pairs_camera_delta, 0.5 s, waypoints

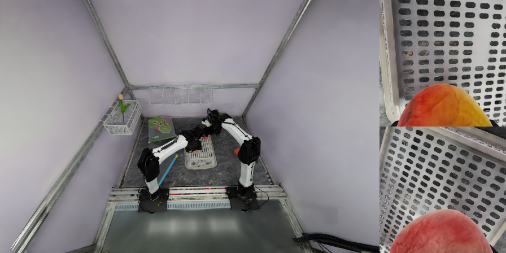R 132 68 876, -42 50 76, 82 -16 56, 67. L 37 168 812, 18 44 88, 98 -19 -10, 66. Camera 884, 0 -64 -77

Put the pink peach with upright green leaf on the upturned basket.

R: position x=-6 y=+2 z=+23 rotation rx=+2.0 ry=+0.6 rz=+0.1 grip=-15 | L: position x=-1 y=+2 z=+6 rotation rx=+0.3 ry=-0.8 rz=+0.1 grip=-14
